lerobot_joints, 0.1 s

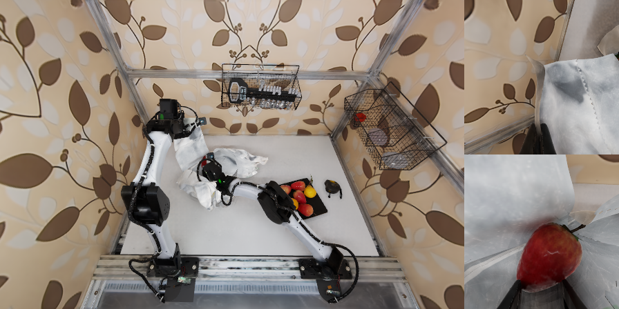R joints 53 154 119 7 23 22, 472 207 35, 80 42 -43, 38 -91 -17, 36. L joints -1 106 113 -47 4 78, 515 283 299, 75 -8 -65, -65 -20 -73, 2. Camera -122 69 890, 62 0 -78, 1 -100 0
{"right_j1.pos": 52.5, "right_j2.pos": 154.1, "right_j3.pos": 118.9, "right_j4.pos": 7.3, "right_j5.pos": 22.6, "right_j6.pos": 21.8, "right_grip.pos": 39, "left_j1.pos": -0.8, "left_j2.pos": 106.3, "left_j3.pos": 112.7, "left_j4.pos": -46.6, "left_j5.pos": 4.3, "left_j6.pos": 77.9, "left_grip.pos": 3}

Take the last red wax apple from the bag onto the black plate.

{"right_j1.pos": 52.7, "right_j2.pos": 147.8, "right_j3.pos": 110.3, "right_j4.pos": 8.4, "right_j5.pos": 18.4, "right_j6.pos": 17.2, "right_grip.pos": 29, "left_j1.pos": -0.6, "left_j2.pos": 106.7, "left_j3.pos": 111.3, "left_j4.pos": -46.0, "left_j5.pos": 4.5, "left_j6.pos": 80.2, "left_grip.pos": 0}
